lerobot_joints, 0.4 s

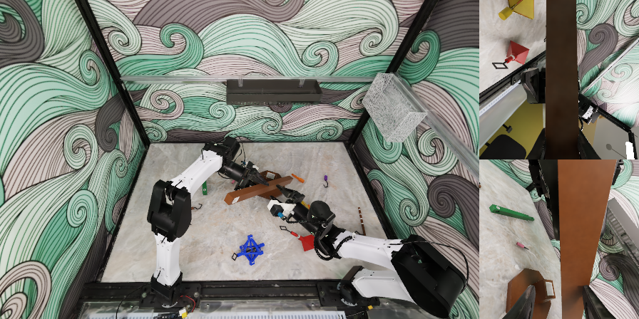R joints 38 74 20 50 -1 -55, 297 -67 189, 77 63 -7, 41 -40 82, 48. L joints -26 115 101 -67 73 -40, 291 -17 235, -37 -88 -30, 35 -43 83, 28. Camera -135 75 876, 65 -1 -76, -1 -100 1
{"right_j1.pos": 37.9, "right_j2.pos": 74.3, "right_j3.pos": 19.6, "right_j4.pos": 49.9, "right_j5.pos": -1.5, "right_j6.pos": -54.7, "right_grip.pos": 52, "left_j1.pos": -25.8, "left_j2.pos": 114.6, "left_j3.pos": 100.8, "left_j4.pos": -66.8, "left_j5.pos": 72.5, "left_j6.pos": -39.7, "left_grip.pos": 30}

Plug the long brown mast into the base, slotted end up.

{"right_j1.pos": 38.3, "right_j2.pos": 75.0, "right_j3.pos": 21.7, "right_j4.pos": 51.8, "right_j5.pos": -1.5, "right_j6.pos": -54.7, "right_grip.pos": 51, "left_j1.pos": -26.7, "left_j2.pos": 114.6, "left_j3.pos": 100.6, "left_j4.pos": -67.5, "left_j5.pos": 73.7, "left_j6.pos": -39.4, "left_grip.pos": 0}
